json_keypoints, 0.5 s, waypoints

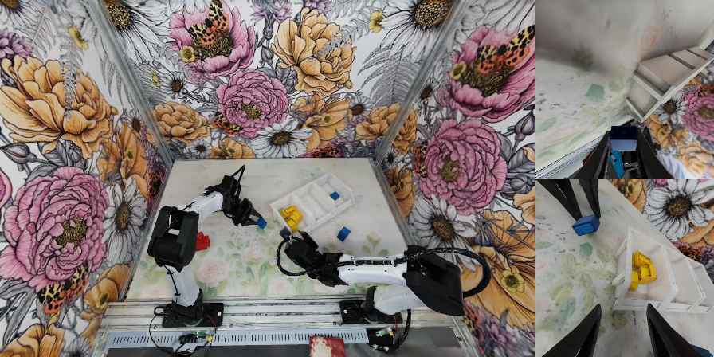R 238 -55 88, 82 23 -53, 50 -74 45, 57. L 325 90 85, -1 -72 -69, 54 -59 60, 31. Camera -136 54 887, 65 -1 -76, -2 -100 0
{"right": {"points": [140.1, -82.7, 151.3, 219.0, -27.1, 70.4, 257.2, -83.6, 105.1]}, "left": {"points": [326.5, 177.1, 168.2, 338.5, 75.4, 100.6, 311.1, 105.2, 70.0]}}

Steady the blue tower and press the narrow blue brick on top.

{"right": {"points": [164.4, -18.6, 138.4, 246.1, 59.0, 81.9, 285.0, 17.5, 133.6]}, "left": {"points": [328.9, 173.1, 175.9, 338.8, 70.3, 111.4, 318.2, 93.2, 84.7]}}
